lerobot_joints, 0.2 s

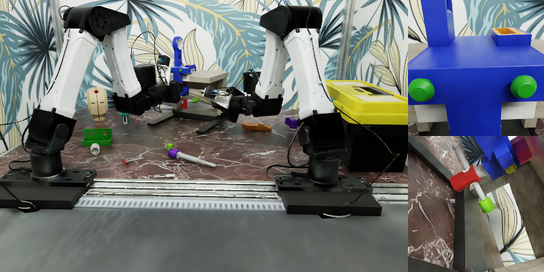R joints 21 119 43 66 -21 -63, 436 -70 93, 72 67 -17, 46 -29 84, 12. L joints -29 120 46 78 -5 1, 458 63 149, 91 -42 4, -42 -91 0, 26. Camera -658 -73 354, 95 4 -32, 4 -100 0
{"right_j1.pos": 21.2, "right_j2.pos": 118.9, "right_j3.pos": 42.6, "right_j4.pos": 66.5, "right_j5.pos": -21.5, "right_j6.pos": -62.5, "right_grip.pos": 12, "left_j1.pos": -29.4, "left_j2.pos": 119.9, "left_j3.pos": 45.5, "left_j4.pos": 77.8, "left_j5.pos": -5.3, "left_j6.pos": 1.1, "left_grip.pos": 27}

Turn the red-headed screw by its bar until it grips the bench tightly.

{"right_j1.pos": 20.3, "right_j2.pos": 122.6, "right_j3.pos": 48.8, "right_j4.pos": 66.1, "right_j5.pos": -28.1, "right_j6.pos": -75.6, "right_grip.pos": 11, "left_j1.pos": -29.3, "left_j2.pos": 120.0, "left_j3.pos": 46.1, "left_j4.pos": 76.9, "left_j5.pos": -5.2, "left_j6.pos": 1.0, "left_grip.pos": 0}
